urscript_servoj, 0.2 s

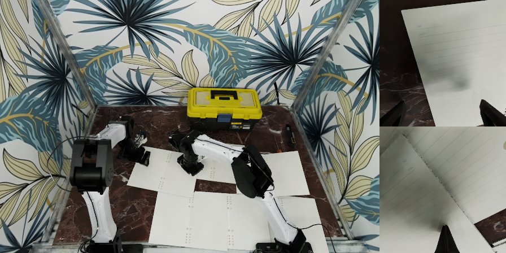R joints 46 137 112 -65 0 94, 322 32 19, -1 2 -100, -75 -67 -1, 0. L joints -1 117 82 -56 10 18, 368 269 28, -3 -17 -99, -32 -93 17, 95. Camera -116 48 897, 62 -2 -78, -1 -100 1
servoj([0.7962, 2.3929, 1.9621, -1.1308, 0.0061, 1.6491]) # right
rq_move(255) # right
servoj([-0.0195, 2.0410, 1.4228, -0.9688, 0.1760, 0.3063]) # left
rq_move(0) # left

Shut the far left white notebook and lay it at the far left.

servoj([0.8019, 2.3914, 1.9017, -1.0908, 0.0119, 1.6684]) # right
servoj([-0.0222, 2.0687, 1.4005, -0.9638, 0.1668, 0.3211]) # left
